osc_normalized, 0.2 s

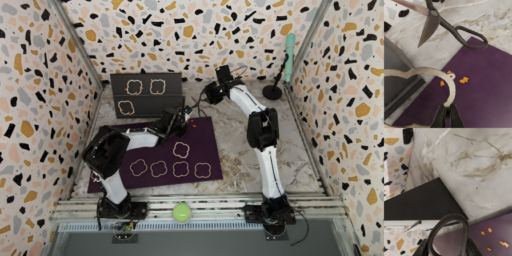R 543 -36 138, 41 56 -72, -56 -47 -68, 39. L 399 65 103, 72 -38 -59, -60 -76 -24, 5. Camera -199 -11 928, 56 4 -82, 3 -100 -2

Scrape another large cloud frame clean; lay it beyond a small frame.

[0.004, -0.005, 0.001, 0.000, 0.000, 0.000, 1.00, 0.002, -0.006, 0.013, -0.001, -0.010, -0.003, 1.00]
